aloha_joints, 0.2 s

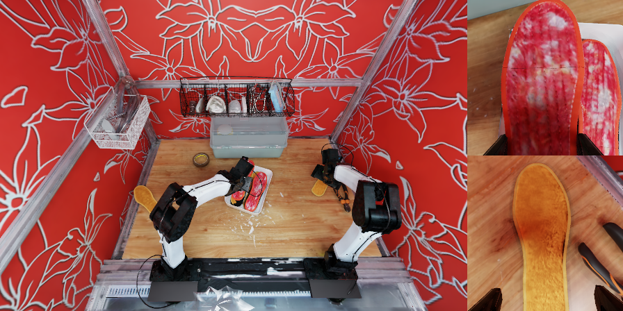R joints -5 101 64 -28 17 29, 391 -396 66, 37 -32 -87, -64 -77 1, 82. L joints -41 104 70 -22 -12 -17, 366 37 94, 55 -19 -82, -33 -94 0, 58. Camera -133 76 886, 64 0 -77, -1 -100 0
[-0.712, 1.814, 1.229, -0.392, -0.209, -0.303, 0.61, -0.085, 1.762, 1.112, -0.487, 0.302, 0.503, 0.87]

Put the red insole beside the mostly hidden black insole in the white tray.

[-0.701, 1.878, 1.130, -0.250, -0.193, -0.285, 0.49, -0.111, 1.870, 1.080, -0.327, 0.274, 0.471, 0.87]
